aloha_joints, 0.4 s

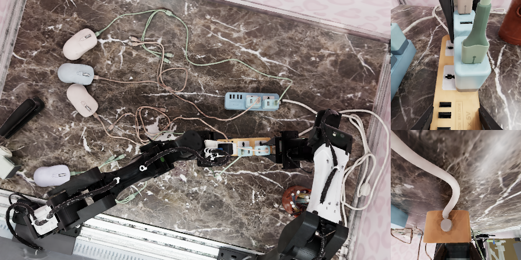R joints -9 121 90 -77 -34 60, 345 -259 75, -17 60 -78, -96 -28 -1, 26. L joints -49 127 69 28 22 15, 327 -157 44, 25 -84 -48, -96 -27 -3, 50. Camera 305 -52 1169, 4 0 -100, 24 -97 1
[-0.849, 2.219, 1.211, 0.485, 0.380, 0.255, 0.52, -0.154, 2.111, 1.576, -1.337, -0.601, 1.045, 0.28]

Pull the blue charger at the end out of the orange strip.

[-0.848, 2.227, 1.191, 0.417, 0.379, 0.257, 0.08, -0.139, 2.001, 1.658, -1.505, -0.667, 1.093, 0.00]
